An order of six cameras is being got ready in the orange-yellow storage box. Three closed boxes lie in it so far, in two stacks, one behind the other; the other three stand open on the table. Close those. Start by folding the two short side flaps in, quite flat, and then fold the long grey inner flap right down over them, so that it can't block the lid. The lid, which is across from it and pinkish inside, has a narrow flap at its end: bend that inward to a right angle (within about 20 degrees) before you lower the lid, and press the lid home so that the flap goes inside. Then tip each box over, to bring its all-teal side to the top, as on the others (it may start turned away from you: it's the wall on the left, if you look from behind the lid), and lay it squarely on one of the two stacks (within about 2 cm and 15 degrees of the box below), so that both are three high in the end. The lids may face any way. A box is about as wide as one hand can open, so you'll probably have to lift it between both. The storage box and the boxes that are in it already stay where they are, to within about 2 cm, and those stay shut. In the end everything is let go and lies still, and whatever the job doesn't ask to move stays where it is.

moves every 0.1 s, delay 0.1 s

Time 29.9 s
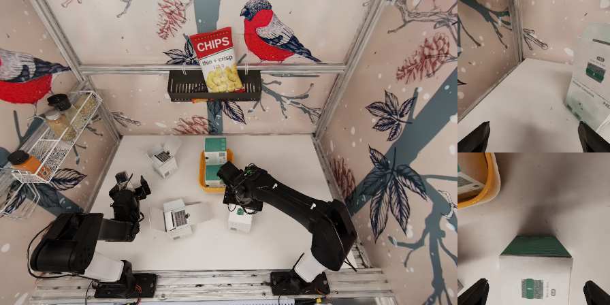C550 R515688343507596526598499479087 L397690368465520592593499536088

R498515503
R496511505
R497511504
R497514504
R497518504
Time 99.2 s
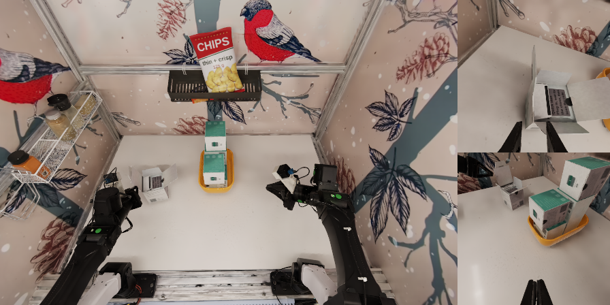C550 R533658344422542546550498587000 L409678351493548587595475521022

L499497502
L499496503
L499495503
L499494503
L499493503503499499500
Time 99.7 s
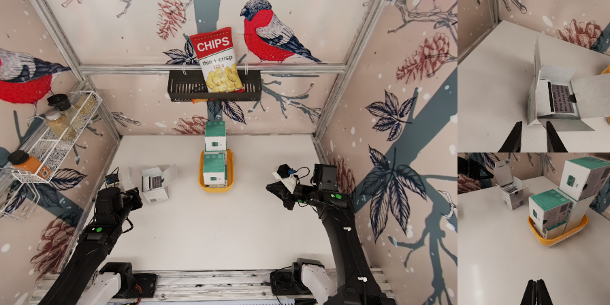C550 R533658344422542546550498587000 L409680351492551586594477523022

L500493503
L500493503
L500493503
L500494502
L500496501
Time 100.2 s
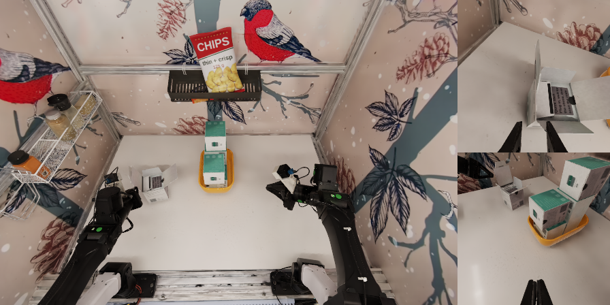C550 R533658344422542546550498587000 L408679351491550586594476524022

hold
hold
hold
L505496495491500500478
L510493490483500500478
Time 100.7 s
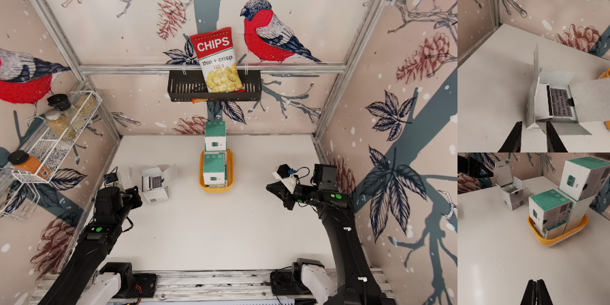C550 R533658344422542546550498587000 L409678352491549587594475523015

L513489497475501500492
L511496502468502500500
L504509511464501500500
L502516514464502500500
L501521517465503500500
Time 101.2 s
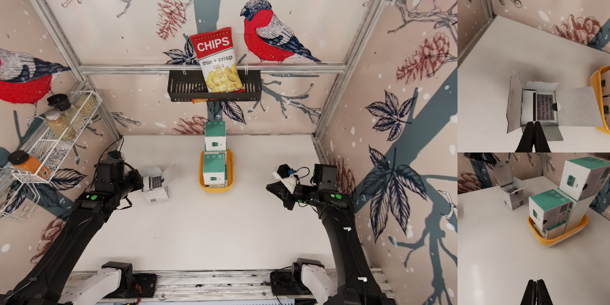C550 R533658344422542546550498587000 L413666360494567574595480526000

L499520520467503500500
L499520509474503500500
L499525508475503500500
L500527509475504500500
L500524513478504500500
